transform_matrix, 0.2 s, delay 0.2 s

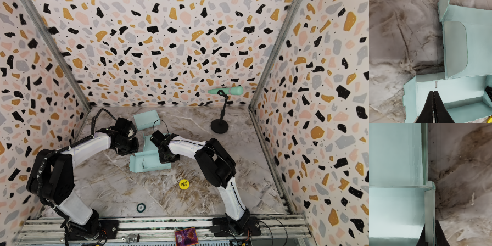R 321 -10 26, 26 2 -97, 12 -99 1, 5. L 347 171 81, 29 -23 -93, 13 -95 27, 0. Camera -142 -67 858, 66 -3 -75, -2 -100 1
right matrix: 0.959 0.117 0.258 0.321 0.115 -0.993 0.020 -0.010 0.258 0.011 -0.966 0.026; gripper: 0.005
left matrix: 0.947 0.131 0.294 0.347 0.202 -0.953 -0.226 0.171 0.250 0.274 -0.929 0.081; gripper: 0.000

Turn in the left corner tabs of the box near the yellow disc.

right matrix: 0.959 0.117 0.256 0.321 0.116 -0.993 0.020 -0.010 0.257 0.010 -0.966 0.026; gripper: 0.002
left matrix: 0.959 0.117 0.257 0.381 0.177 -0.958 -0.226 0.182 0.219 0.262 -0.940 0.068
